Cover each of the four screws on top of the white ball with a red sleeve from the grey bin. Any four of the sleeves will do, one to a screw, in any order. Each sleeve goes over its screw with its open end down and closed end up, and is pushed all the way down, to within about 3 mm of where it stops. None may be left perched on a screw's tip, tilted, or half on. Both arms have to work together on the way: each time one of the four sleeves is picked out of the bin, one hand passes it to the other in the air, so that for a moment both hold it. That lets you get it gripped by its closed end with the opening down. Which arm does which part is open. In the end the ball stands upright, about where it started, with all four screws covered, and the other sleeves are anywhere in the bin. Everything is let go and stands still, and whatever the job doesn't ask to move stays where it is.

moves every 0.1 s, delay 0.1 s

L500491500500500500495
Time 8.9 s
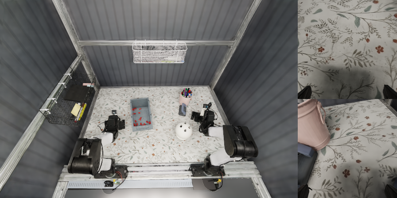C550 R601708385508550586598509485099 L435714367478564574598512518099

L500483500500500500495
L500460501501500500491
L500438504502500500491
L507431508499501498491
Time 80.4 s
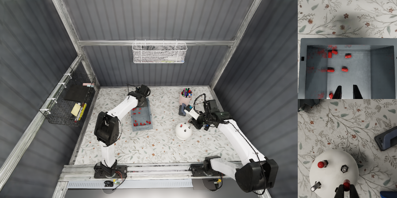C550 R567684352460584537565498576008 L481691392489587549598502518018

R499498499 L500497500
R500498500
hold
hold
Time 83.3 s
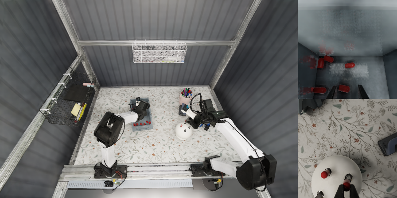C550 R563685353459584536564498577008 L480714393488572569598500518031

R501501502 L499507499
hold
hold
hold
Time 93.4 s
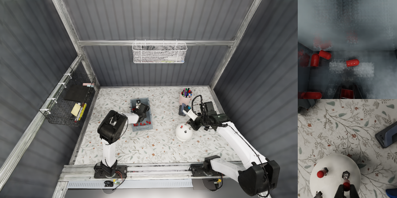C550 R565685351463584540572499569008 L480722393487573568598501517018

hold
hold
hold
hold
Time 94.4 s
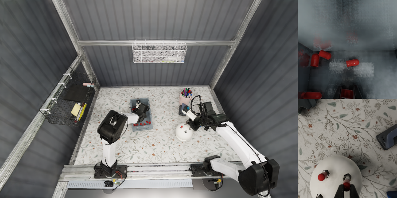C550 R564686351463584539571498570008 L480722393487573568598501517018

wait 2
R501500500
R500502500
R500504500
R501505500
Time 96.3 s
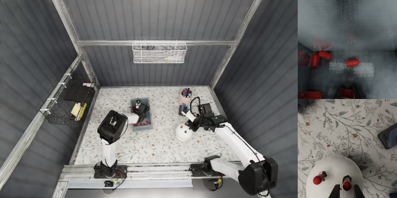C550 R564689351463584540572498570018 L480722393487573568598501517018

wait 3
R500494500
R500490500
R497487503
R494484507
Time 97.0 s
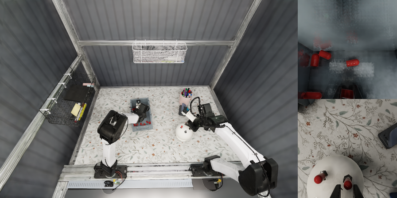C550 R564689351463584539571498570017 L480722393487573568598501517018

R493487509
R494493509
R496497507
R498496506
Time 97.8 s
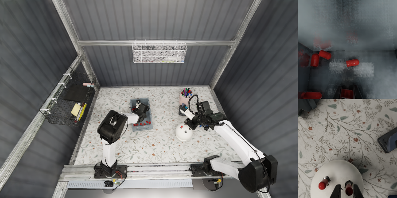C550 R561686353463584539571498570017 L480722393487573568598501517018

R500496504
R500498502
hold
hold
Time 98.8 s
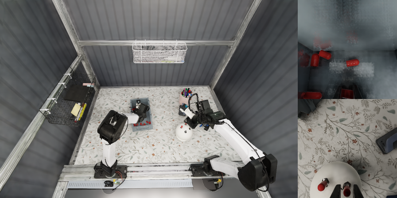C550 R561685354463584540572498570015 L480722393487573568598501517018

R500500500500500500493
R500500500500500500495
R500500500500500500495
R500500500500500500495
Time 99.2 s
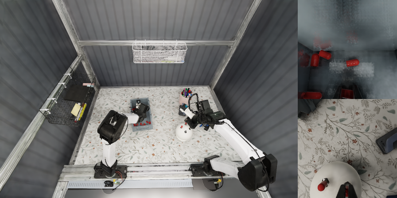C550 R561685354463584540572498570003 L480722393487573568598501517018

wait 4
R500502500500500500506
R500504500
R500507500
R500511500
R501515499
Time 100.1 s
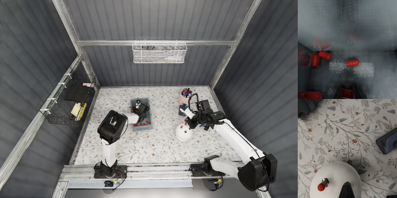C550 R561685354463584540572498570000 L480722393487573568598501517018

R502518497
R502514498
R502511499
R502510498
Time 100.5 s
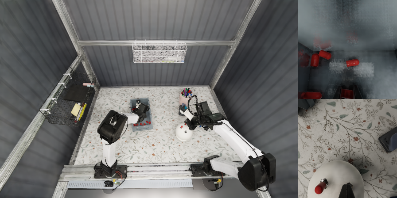C550 R561689353464585539571499570000 L480722393487573568598501517018

R502509497
R502508496
R502508496
R501505497
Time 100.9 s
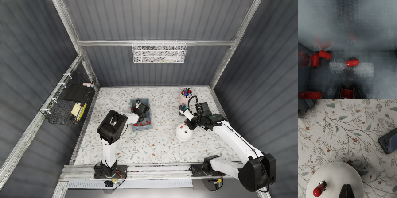C550 R561689354463584540572498570000 L480722393487573568598501517018

R500503498
R499500499
R499498500
hold
hold
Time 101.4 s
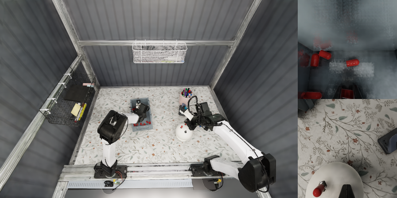C550 R561689354463584540572498570000 L480722393487573568598501517018

hold
hold
hold
hold
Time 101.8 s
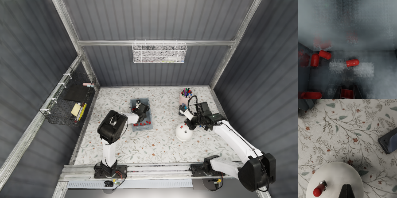C550 R561689354463584540571498570000 L480722393487573568598501517018

hold
hold
hold
R500499500500500500523 L500499500
R500499500500500500523 L500497500
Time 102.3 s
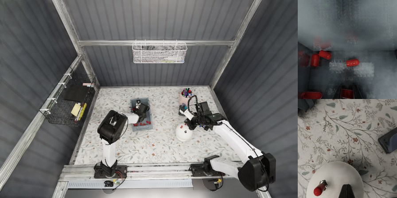C550 R561689354463584539571498570004 L480722393487573568598501517018

R500496500500500500514 L502487501
R500493500 L503478501
R498488498500500502500 L506463500500500498500
R495485496501500503500 L509449503501500495500
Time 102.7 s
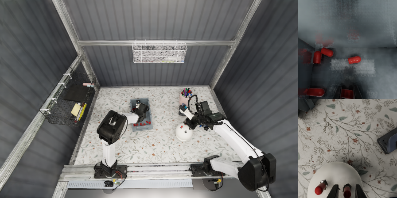C550 R561687354463584540572498570022 L479721391486575565598503517018

R495489495500500503500 L510451508503500494500
R487486488501499508500 L512450504501501489500
R480481482503499513500 L513454496497503484500
R470477475505498520500 L513453491495504480500
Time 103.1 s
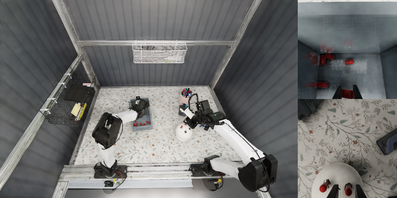C550 R560684353461583541572499569022 L481710391491576564599498516018

R465479470506498524500 L514447491495504477500
R471489477503499520500 L511456496497502481500
R469488480503499521500 L515460489496503482500
R467485482504500523500 L518463481495503482500
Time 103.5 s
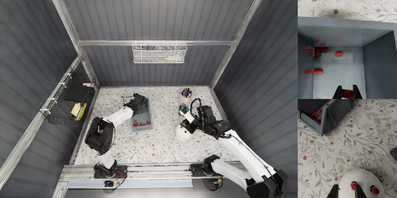C550 R551677345446572545570508571022 L483698387508580559597481513018

R471488483504500521500 L517466483496503484500
R473484484505500521500 L519463481498502484500
R474482487505501521500 L522463477499502485500
R472483485505501521500 L524464471499502485500
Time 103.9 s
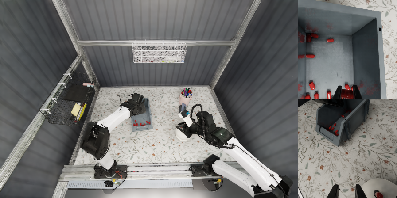C550 R543674338434559546566518573022 L486692380520583552594469513018

R473483486506502521500 L526465467499502485500
R474481488506503521500 L525469465497502485500
R475480490507504522500 L523474464496501486500
R483482497506505518500 L516482475497500489500
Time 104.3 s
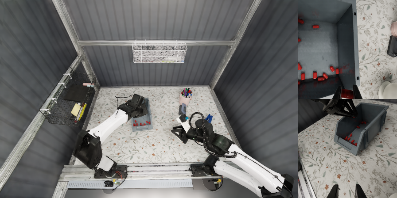C550 R534671330423545545559526576022 L493683369532581550590458511018

R484481498506506518500 L516482474497500490500
R483479496506505519500 L517480473497501489500
R479480490506504520500 L521476467497501487500
R485482495505504517500 L517478475498501489500
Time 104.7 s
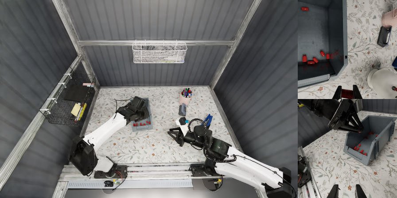C550 R528667326417532546555531577022 L498679359539580546586450512018

R487481502505506516500 L517477475498500489500
R487482505505506515500 L518478474497500489500
R484486503504504514500 L521476467497501487500
R488489502503503512500 L516479476498501489500
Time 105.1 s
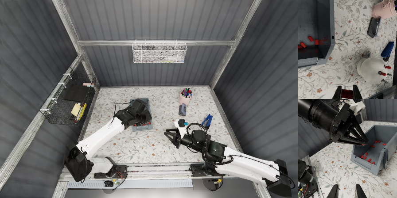C550 R523664324415521548553535578022 L503674350548577542581443513018

R492489505503503510500 L514479479498500490500
R494489506503503509500 L514481482498499491500
R494492506502502507500 L515482480498500491500
R495494505502502507500 L513480482499500491500
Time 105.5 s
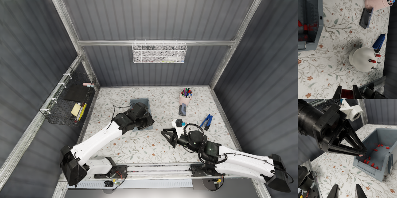C550 R520663325415517550552536577022 L507671342554575538577438514018

R496494504502501506500 L510482487500499492500
R498494503502501505500 L509485491500499493500
R499495503502501505500 L508487493500499494500
R499495502502501505500 L507488495500499494500
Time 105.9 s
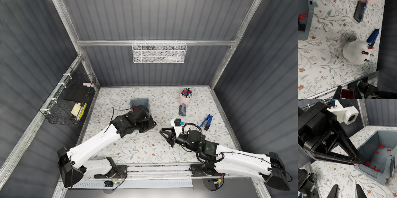C550 R518663326415515550552537577022 L509668336558573536574434514018

R499496503501501504500 L507487495501500494500
R499497503501501504500 L507487494501500495500
R499497503501501504500 L508486494501500495500
R500496503501501504500 L507486496502500495500
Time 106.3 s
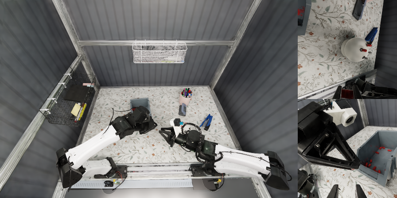C550 R517663326415515550551537577022 L510667334560572535572432516018

R501495502501501504500 L506487499502499495500
R501495502502501504500 L505487501503499495500
R501494501502501504500 L505488502503499496500
R501495501502501504500 L504489503503499496500
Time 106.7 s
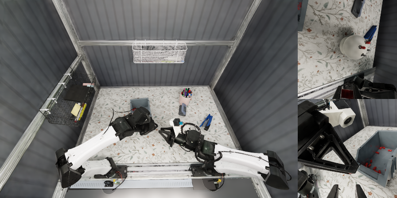C550 R517663327414514550551537577022 L511666332561572534571432516018

R502497501 L504489504503499496500
R502500501 L504489504503499496500
R502500501 L504490504503500497500
L503492503502500498500
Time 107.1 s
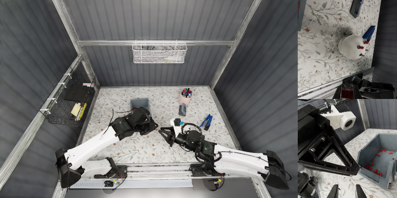C550 R517662327414511550550538578022 L511665333562570535570430516018

L502494502
L501494502
L501495502
L501496501
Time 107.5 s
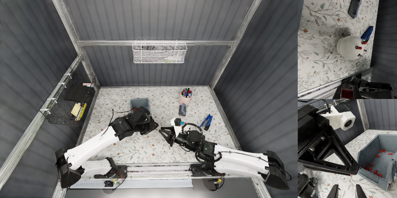C550 R517662327414510551551538578022 L512664333563569535569429515018

L500498501
hold
hold
hold
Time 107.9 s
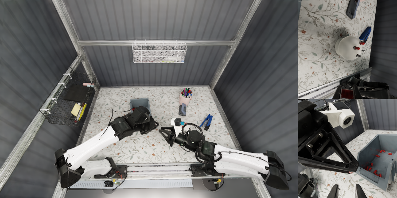C550 R517662327414510551551538578022 L512663333563568536569429515018

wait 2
R498501502499499499500
R496500505
R494499506
R491498505499498498500
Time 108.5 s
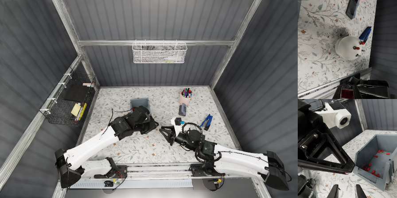C550 R517663329416511552552538576022 L512663333563568536569429514018

R490492504499497499500
R490488504500497501500
R491489503500497501500
R491492501500497501500
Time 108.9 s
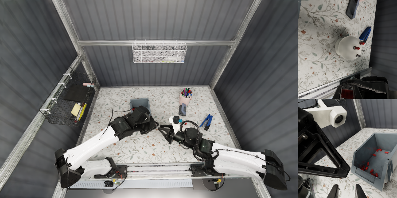C550 R516664331416514553554538576022 L512663333563568536569429514018

R492491500500497501500
R493489499501497502500
R494487499501497503500
R495488499501497502500
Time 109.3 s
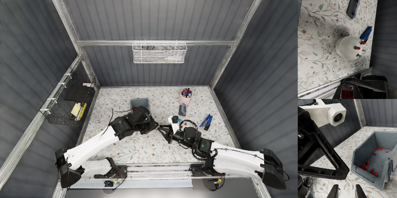C550 R515664331416515552554538576022 L512664333563569536569429515018

R495488499501497502500
R495490499501498502500
R497495498
R498499499
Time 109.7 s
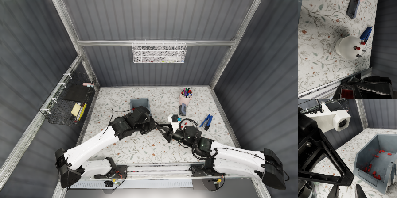C550 R514662331415514550551538577022 L512663333563569536569429515018

R499499499
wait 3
R499500500
R498501501
R496501502
R495502502
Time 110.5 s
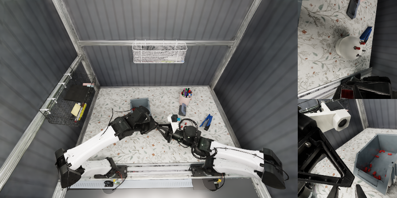C550 R514662332415514550551538577022 L512663333563569536569429515018

R495500502
R496498502
R498496501
R499497501
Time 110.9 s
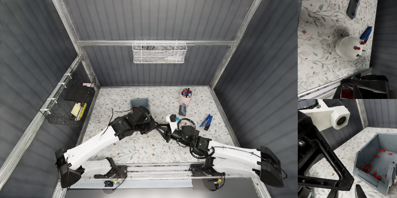C550 R512663332415514550552538577022 L512663333563569536569429515018

R500496500
R500496500
R500496500
R500496500
R500497500
R499497500
R499497500
R499498500
R499498500
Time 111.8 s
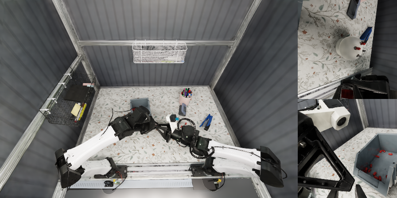C550 R512663332415514550552538577022 L512664333563569536569429515018

R499498500
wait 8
R500498501
R499498501
R499497502
R500498502
R500498501
R500498501
R500498501
R500498501
R500498501
R500498500
R500498500
R500498500
R500498499
R499498499
R499498499
R500498500
R500498499
R500497498
R500497498
R501497498
R501497499
R501497499
R501497499
R501497499
R501497499
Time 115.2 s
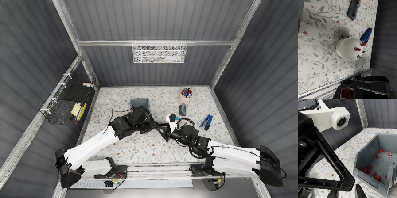C550 R512663333415514551552538577022 L511663334562569537569429515018

R501497499
R501498499
hold
hold
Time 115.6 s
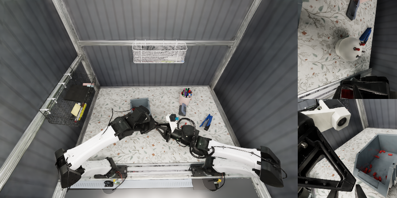C550 R512662333415514550552538577022 L512663334563568537569429515018

L499502499
L499502499
L499502499
L499502499
R500500500500500501495 L499502499
R500500500500500501495 L499502499
R501500501500500500491 L499502500
R501501502500501500492 L499502500
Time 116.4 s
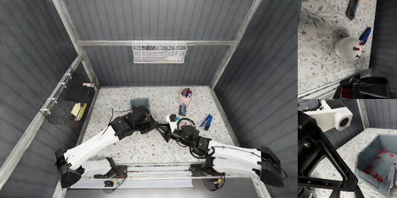C550 R512662332414514550551538577017 L512663334563568537569429514018

R501501502500501500493 L499502499
R501500501500501500494 L499503500
R500500501500500501495 L499503500
R500499500500500501495 L499503500
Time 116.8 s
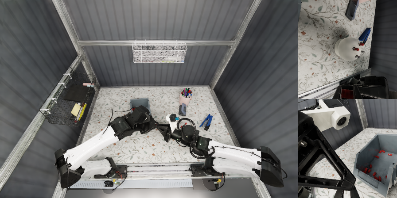C550 R512662332415514551552538577009 L512663334563568537568428515018

R500499500500500501495 L499503500
R500499500500500501495 L499503500
R500500500500500501506 L499503499
L499503499
